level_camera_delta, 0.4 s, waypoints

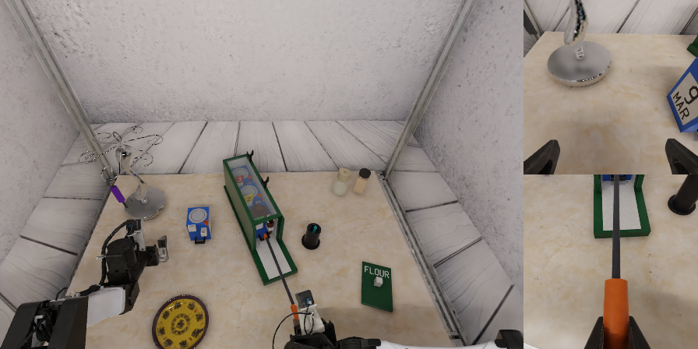R 112 755 218, -23 69 69, 95 1 31, 20. L -339 778 458, -6 44 90, 100 -2 8, 94. Camera 863, 1 72 69, 100 -2 0

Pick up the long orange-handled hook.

R484509521506500505480 L500500500
